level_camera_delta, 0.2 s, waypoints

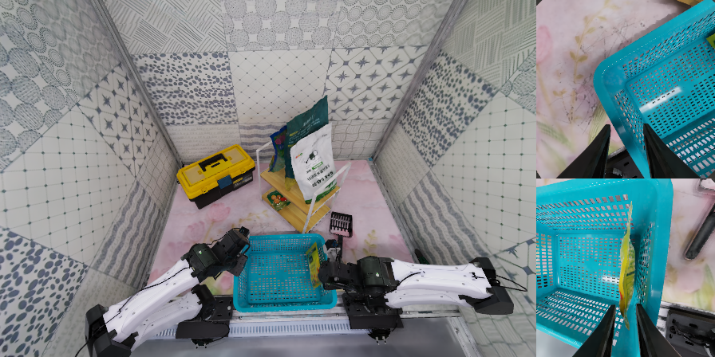R 187 776 188, -29 92 28, 96 26 12, 26. L -121 772 246, 19 92 34, 88 -1 -47, 45. Camera 894, -1 78 63, 100 1 0

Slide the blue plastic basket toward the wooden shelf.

R508477490497499500501 L520471559529515500507
